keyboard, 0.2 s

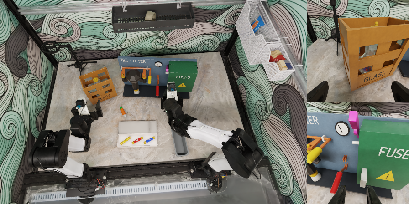R 73 802 471, -6 27 96, 100 -3 7, 29. L -348 881 447, -4 18 98, 100 -3 5, 95. Camera 992, -1 89 46, 100 1 0

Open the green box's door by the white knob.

R> d4 f17 w1 i1 e2
